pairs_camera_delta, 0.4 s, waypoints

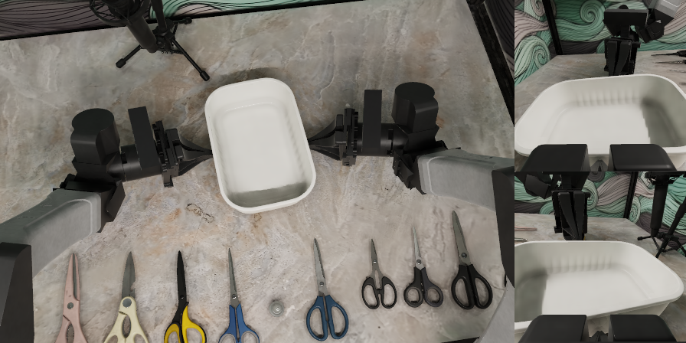R 89 -48 762, -98 -4 21, 9 -97 23, 0. L -85 -29 735, 94 -21 28, 28 93 -23, 0. Camera 735, 0 -33 -94

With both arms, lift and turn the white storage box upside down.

R: position x=-1 y=+13 z=+1 rotation rx=-0.9 ry=-2.1 rz=-3.4 | L: position x=+2 y=+22 z=+6 rotation rx=-0.9 ry=+1.0 rz=+2.4
